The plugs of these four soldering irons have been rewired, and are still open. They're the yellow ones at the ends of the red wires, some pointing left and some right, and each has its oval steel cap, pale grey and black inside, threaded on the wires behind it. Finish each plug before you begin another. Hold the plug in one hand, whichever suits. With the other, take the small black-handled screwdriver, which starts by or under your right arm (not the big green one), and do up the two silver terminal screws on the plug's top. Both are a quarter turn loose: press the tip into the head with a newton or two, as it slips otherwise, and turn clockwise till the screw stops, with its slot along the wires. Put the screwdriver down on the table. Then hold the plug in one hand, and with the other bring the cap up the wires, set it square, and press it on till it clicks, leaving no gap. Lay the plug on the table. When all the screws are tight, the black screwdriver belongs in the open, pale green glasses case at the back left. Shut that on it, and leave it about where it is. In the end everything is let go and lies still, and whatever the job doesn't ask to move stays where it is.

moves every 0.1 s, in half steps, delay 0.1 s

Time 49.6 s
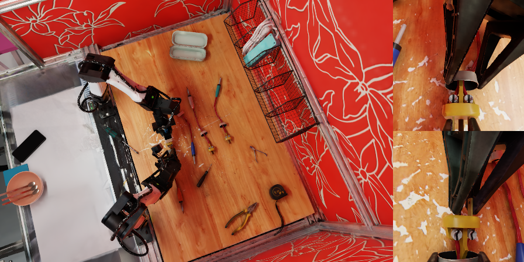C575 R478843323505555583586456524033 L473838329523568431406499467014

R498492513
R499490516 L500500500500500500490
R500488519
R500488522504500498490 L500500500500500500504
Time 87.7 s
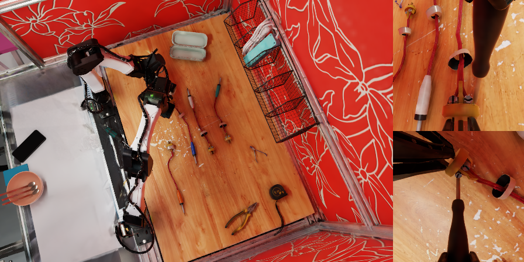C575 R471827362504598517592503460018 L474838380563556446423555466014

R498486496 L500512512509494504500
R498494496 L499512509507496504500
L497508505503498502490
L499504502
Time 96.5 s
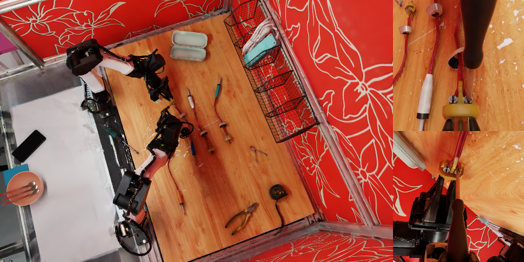C575 R468825362482548586442565451018 L474838380563557447423555467014

R497492501 L501510513505494503500
R499492502 L500508512503496502490
R501490503 L501506510
R507482507508500496490 L498508506502498504504
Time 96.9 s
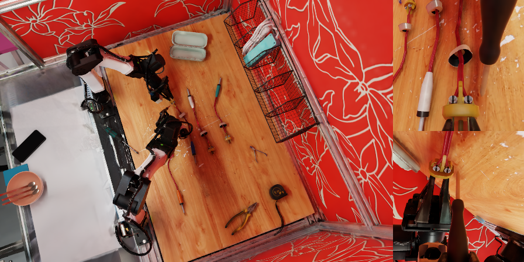C575 R466826361480551584441562448018 L474838381564557449424556467014

R510480507509502494490 L498508503
R510482507509502494490 L496508502
R510482507509502494490 L497506501501500503490
R508486506508502496490 L496506499
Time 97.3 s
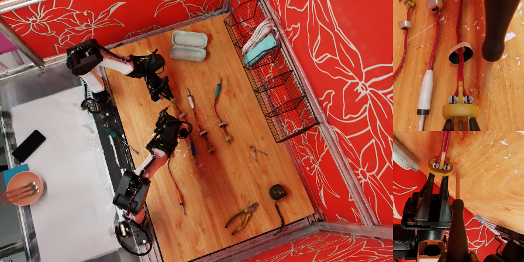C575 R466825361481550585441563449018 L474839381564558450424556467014

R507492504505500496490 L497504498499500502504
R506496502
R503500499
L498502499499500502490
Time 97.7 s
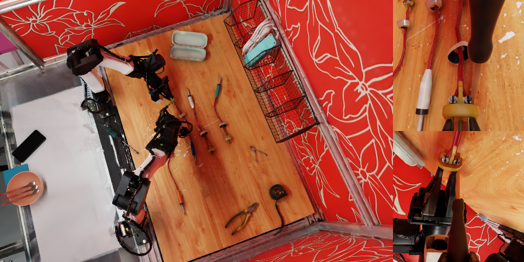C575 R467824362481548586442565451018 L474839381564558450424555467014

hold
R499490494 L498502499500500500504
R497478491
R499452490497490479490
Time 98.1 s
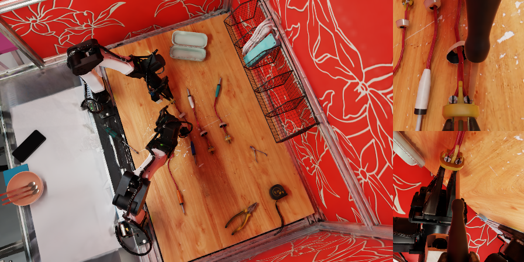C575 R467823362481548586443566451018 L474839381563559450423555467014

R501436491493482457490 L500500500500500500490
R522454517490472436490
R542484537486468424490 L500500500500500500504
R556534549477466418490 L500500500497500505500
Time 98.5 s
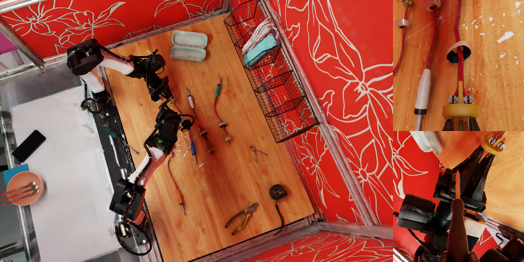C575 R469808365484547587463579451018 L474839381563559450423555467014

R563582553470466415490 L500500500493498510500
R568610550467466416490 L500498500488496518490
R572606550468466414490 L503494502483494525490
R577592553472464412490 L506492502480492530504
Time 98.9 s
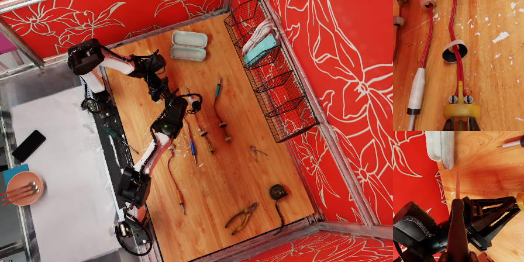C575 R481812377493557582513582444018 L474840381560561448420549465014

R583584555476464410490 L502494501478490533500
R589586554476464410490 L497496498476490537500
R595594553476464410490 L494496498476490537490
R599602553475464411490 L494496498475490538490
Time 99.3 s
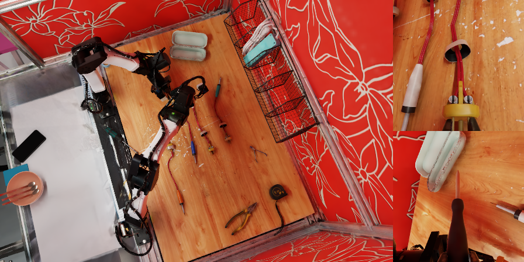C575 R495818389505561579557563447018 L475840382552566446415533458014

R600604552475464411490 L493494496473490537504
R600610552475464411490 L493494496473490537500
R600614552476464410490 L493492493471490536500
R586626540477470422490 L493490493475490531490
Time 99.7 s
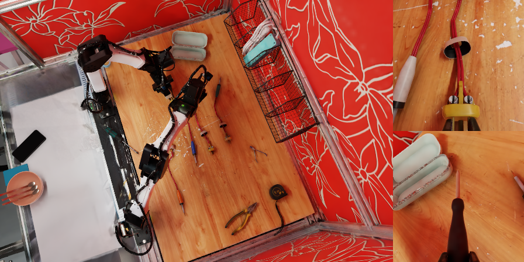C575 R509826398517560578584533457018 L476840382545569443414517452014

R569634529480474436490 L493488493477492528490
R543626514484484458490 L493488493482494520504
R525608509489492476490 L496488492485496512500
R513578506494496487490 L497488493488498507500
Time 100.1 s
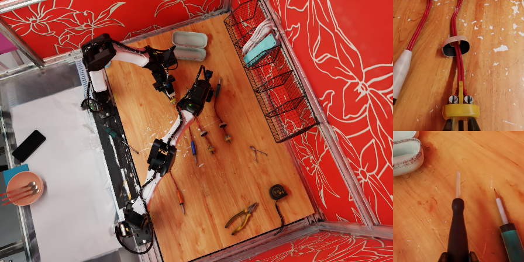C575 R519843403524560576595503468018 L475840382538570440414503449014

R507562504497500493490 L499488494491498503490
R504554501 L502488497492500502490
R502558497 L502486497492500502504
R500566493491502503490 L504488498493500500500
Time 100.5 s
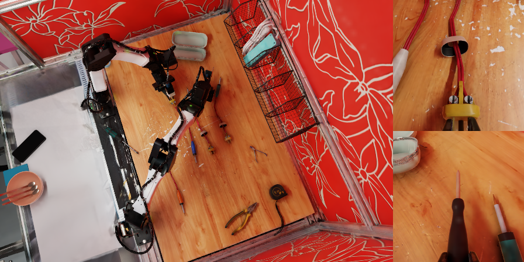C575 R521842404526557578595499469018 L475840382538569438414500448014

R498568492491502503490 L502492497
R498568492489502505490 L499496497497500501490
R498564492489502505490
R498548492492502504490 L500500500500500500504
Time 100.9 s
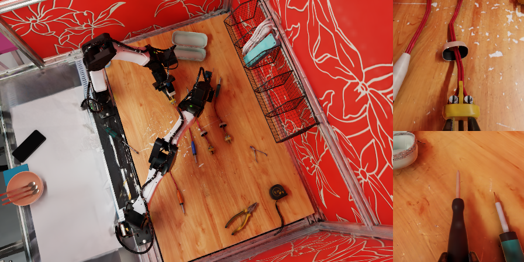C575 R521847404526559577595499469018 L475838382537568437414499448014

R499520494
R499506494
R498506496 L502500501501500498490
R498506496
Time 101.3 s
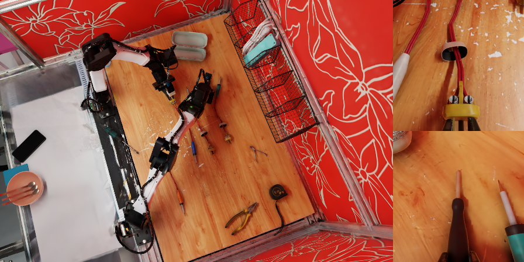C575 R521849404526559577595499469018 L475838382537568437414499448014

R499506494 L502500501501500498504
R499506494
R499506494
R498506496 L502500501500500500490
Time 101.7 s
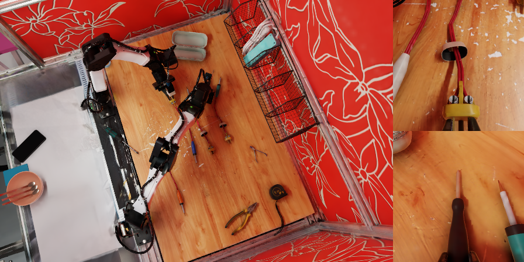C575 R521849404526559577595499469018 L475838382538568437414499448014

R498506496
R499506494 L502500501500500500504
R499506494
R499506494
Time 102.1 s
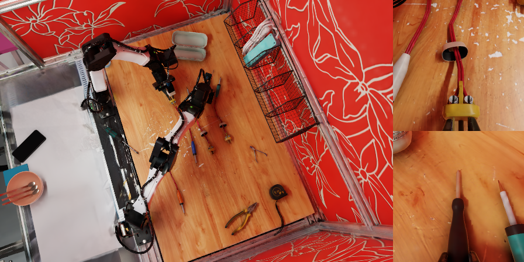C575 R521849404526559577595499469018 L475838382538568437414499448014

R496506495 L500500500500500500490
R496506495
R499504494 L500500500500500500504
R499504494
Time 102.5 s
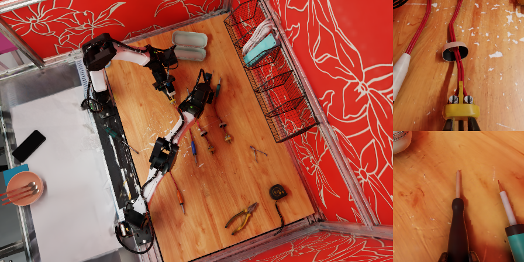C575 R521849404526559577595499469018 L475838382538568437414499448014

R499504494
R498504496 L500500500500500500490
R498504496496500502514
R498502496497500501505 L500500500500500500504
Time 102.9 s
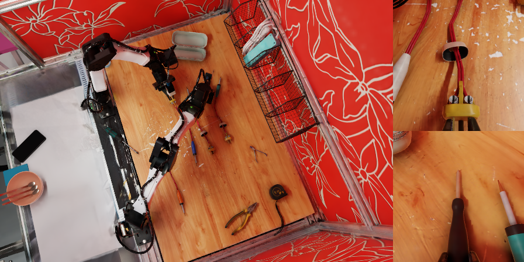C575 R521850404526559576595499468020 L475838382538568437414499448014

R499500497497500501516
R501496503503500499509
R499496504503498499512 L500500500500500500490
R497496505503498499506
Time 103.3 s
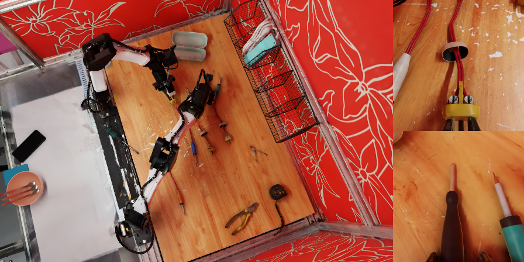C575 R522850402527561574594499466037 L475838382538568437414499448014

R494482501 L500500500500500500504
R491468499
R490446493504496498500
R491424492505494496500 L500500500500500500490
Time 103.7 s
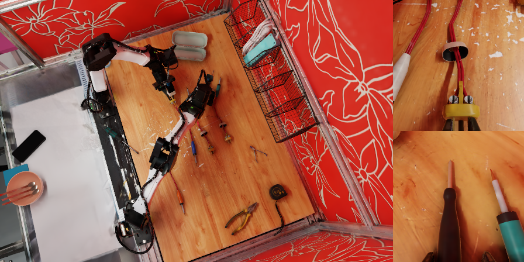C575 R522851401527562573594499466041 L475838382538568437414499448014

R476398467509472487500
R465372448518448476500 L500500500500500500504
R449364428526428467500
R456356428539420459500
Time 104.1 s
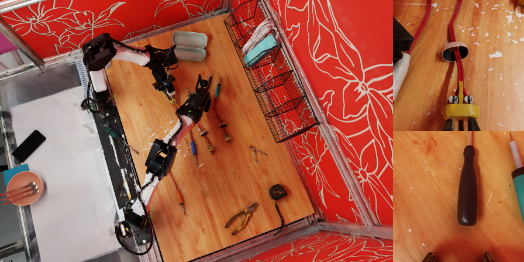C575 R512849386512571569598500483041 L475838382538568437414499448014

R454366431547414454500 L500500500500500500490
R443382434549410451500
R430402435547406450500 L500500500500500500504
R425418432547404450500
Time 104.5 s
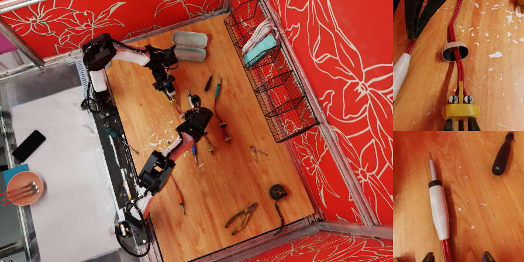C575 R503842367491565575598491519041 L475838382538568437414499448014

R432446458545410453500
R439474479543418457500 L500500500500500500490
R457488507538440465500
R470494521531460475500 L500500500500500500504
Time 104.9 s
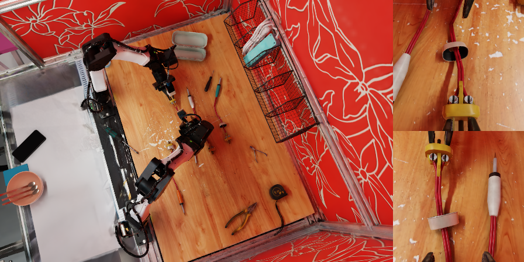C575 R495842359473560576584477548041 L475838382538568437414499448014

R485488526525474483500
R493486529522482488500
R498480528521488490500 L500500500500500500490
R501476527520490492500
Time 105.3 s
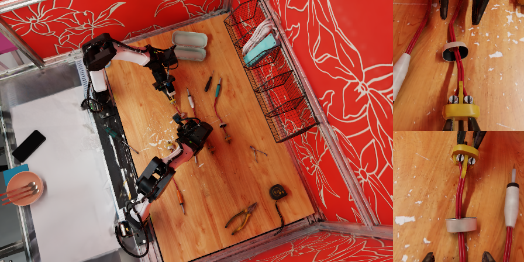C575 R491843359468558575578471556041 L475838382538568437414499448014

R501476527520492492500 L500500500500500500504
R501476527520492492500
R503478524517492492500
R504482519513494494500 L500500500500500500490
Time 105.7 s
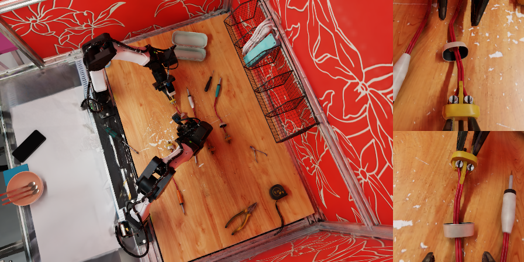C575 R491842361467555577575467557041 L475838382538568437414499448014

R506486513508498496500
R507486512505500496500 L500500500500500500504
R506488509
R504492505
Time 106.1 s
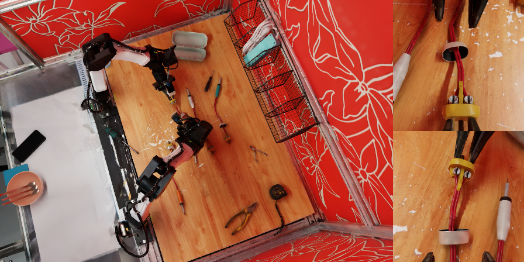C575 R491841362467553578574463556041 L475838382538568437414499448014

L500500500500500500490
hold
L500500500500500500504
R496506507
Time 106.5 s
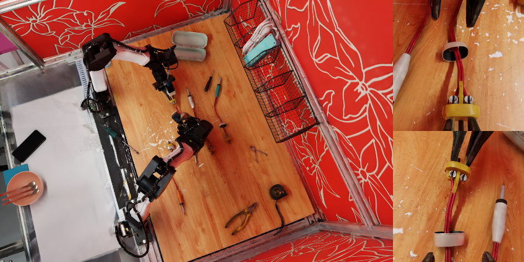C575 R491840363467553578574463556041 L475838382538568437414499448014

R490512515
R486520522 L500500500500500500490
R486526524499502502500
R492534519 L500500500500500500504
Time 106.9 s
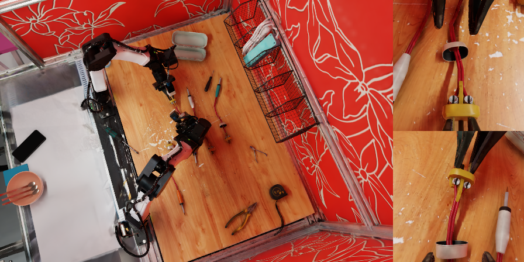C575 R488842365465552578572463558041 L475838382538568437414499448014

R500534519
R507530512
R509526508498506499500 L500500500500500500490
R511516505
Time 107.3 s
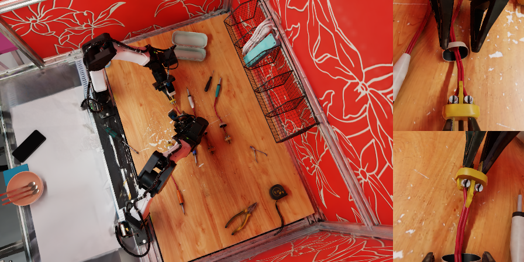C575 R487846367464552578572463558041 L475838382538568437414499448014

R511512502 L500500500500500500504
R509508501
R509508501
R509510501 L500500500500500500490
